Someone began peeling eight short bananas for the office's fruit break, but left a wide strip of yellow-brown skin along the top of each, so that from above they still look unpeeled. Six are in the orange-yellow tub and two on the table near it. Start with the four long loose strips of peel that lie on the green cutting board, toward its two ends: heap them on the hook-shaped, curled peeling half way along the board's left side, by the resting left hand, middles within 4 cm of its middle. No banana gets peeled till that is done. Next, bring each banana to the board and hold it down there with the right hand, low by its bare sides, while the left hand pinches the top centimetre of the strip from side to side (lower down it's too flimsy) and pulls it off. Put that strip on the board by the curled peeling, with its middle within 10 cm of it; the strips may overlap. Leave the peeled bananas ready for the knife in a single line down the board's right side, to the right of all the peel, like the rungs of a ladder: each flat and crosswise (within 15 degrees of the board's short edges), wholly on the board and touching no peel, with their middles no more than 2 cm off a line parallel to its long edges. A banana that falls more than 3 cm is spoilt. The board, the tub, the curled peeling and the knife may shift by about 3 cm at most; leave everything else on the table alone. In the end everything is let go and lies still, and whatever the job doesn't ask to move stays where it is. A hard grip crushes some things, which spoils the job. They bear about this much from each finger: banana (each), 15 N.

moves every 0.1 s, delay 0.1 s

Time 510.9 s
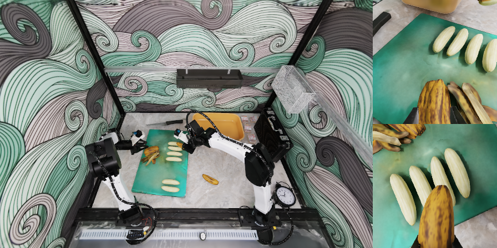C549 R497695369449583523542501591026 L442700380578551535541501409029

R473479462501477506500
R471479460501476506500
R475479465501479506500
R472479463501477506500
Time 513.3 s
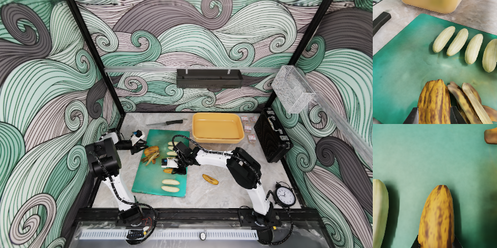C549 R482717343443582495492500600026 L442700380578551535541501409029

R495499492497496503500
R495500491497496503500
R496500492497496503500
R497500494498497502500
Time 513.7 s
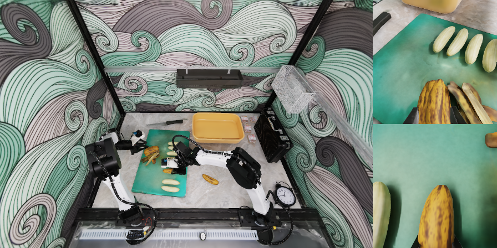C549 R481716343441581493490502600026 L442700380578551535541501409029

R498500495499497501517 L505495493500501500500
R499500497500499500517 L510491485500502500500
R500494499500499500510 L517488473501504500500
R501489500 L522482465502506500500
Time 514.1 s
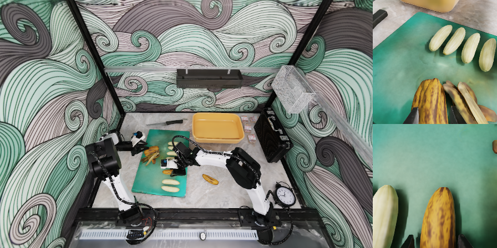C549 R481716341440579491488502599042 L444701376579551533540497409029

R501484501 L522479464504506501500
R503480502499500506500 L524484463504507500500
R504475504499499512500 L525490461503508500500
R506472504499499516500 L525494460502508500500
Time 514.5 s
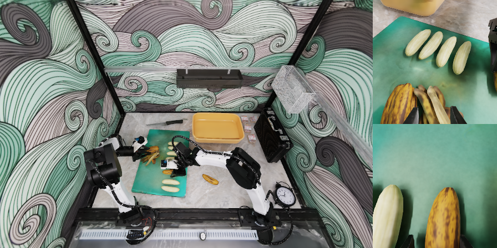C549 R481716339439578487486505599042 L450698364581551530535499407029

R507475507501499516500 L525496460502508500500
R505478509502499516500 L525497460503507500500
R503482508503499514500 L523497464503507500500
R500488507503500511500 L521501469503506500500
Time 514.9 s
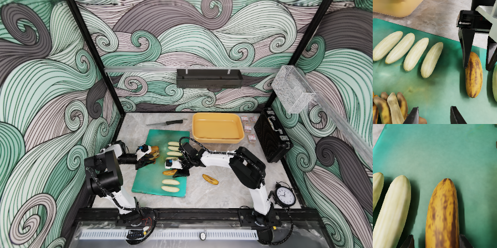C549 R485716339431571484484507599042 L458699351583551524529498404029

R498490507504500508500 L519504476504506500500
R496488508504501507500 L514504484504504500500
R497491508503501505500 L512505491505504500500
R499496507502501503500 L510504495505503501500
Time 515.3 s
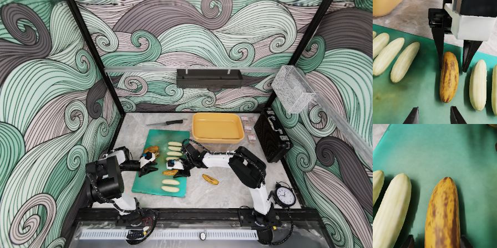C549 R484716340427567485483504598042 L462702344584550520525497403029

R500499506 L510505495505503500500
R502501506 L509503496504502500500
R503502505 L507501499504502500500
R503503505 L507500500504502500500
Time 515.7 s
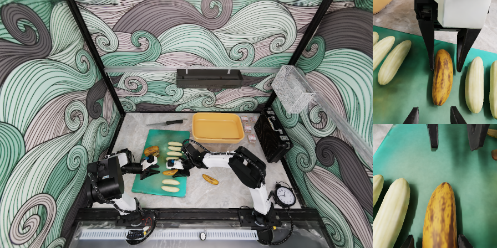C549 R483716340426565485482502598042 L465705342584551518522498402029

R503503505 L507501499504501500500
R504503505 L507502498503501499500
R504502504 L507502498
R503501503 L506499500503501499500
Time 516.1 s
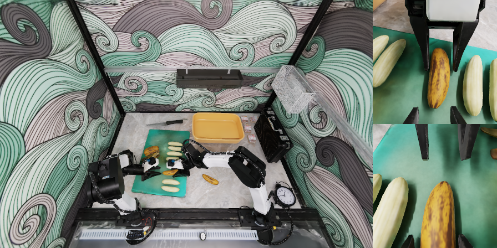C549 R484716341426565486483503599042 L466707340584551517521499402029

R501501502 L505497501
L503496502
L503495502
L503495502
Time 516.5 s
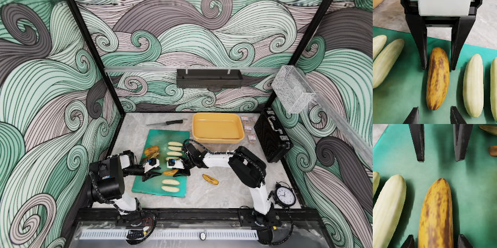C549 R484716341426565486484503599042 L467708340584551517520500402029

L503495501
L503495501
L502495501
L502496501
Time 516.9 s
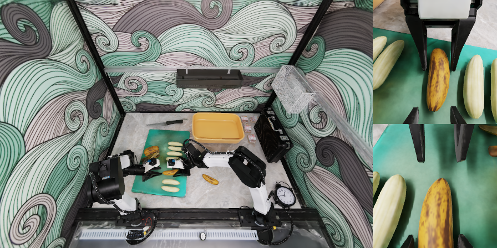C549 R484716341426565486484503599042 L467707341584551518520501402029

L501498500
hold
hold
hold
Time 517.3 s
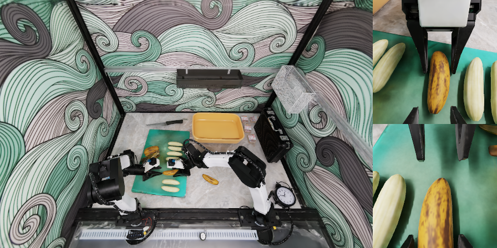C549 R484717341426566486484503599042 L467707341585550518520501402029

R500499500500500500495
R500499500500500500495
R500499500500500500495
R500499500500500500495
